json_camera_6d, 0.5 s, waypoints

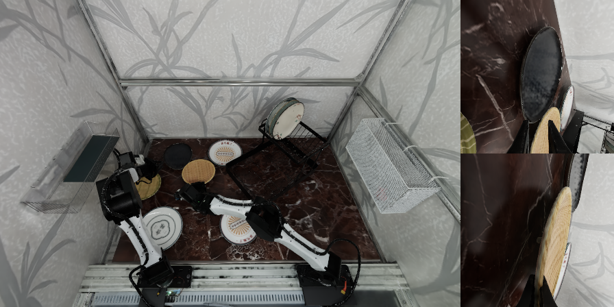R -159 156 995, -16 -34 93, -11 -93 -36, 5. L -364 57 1023, 42 -21 88, 37 -85 -38, 19. Camera 897, 0 -64 -77
{"right": {"position": [-0.159, 0.156, 0.995], "rotation": [-0.981, 0.158, -0.110, -0.109, -0.926, -0.361], "gripper": 0.005}, "left": {"position": [-0.364, 0.057, 1.023], "rotation": [-0.833, -0.480, 0.276, 0.365, -0.851, -0.378], "gripper": 0.019}}

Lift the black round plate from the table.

{"right": {"position": [-0.068, 0.085, 0.839], "rotation": [-1.000, -0.009, -0.015, 0.016, -0.827, -0.562], "gripper": 0.000}, "left": {"position": [-0.364, 0.057, 1.023], "rotation": [-0.833, -0.480, 0.276, 0.366, -0.851, -0.377], "gripper": 0.018}}
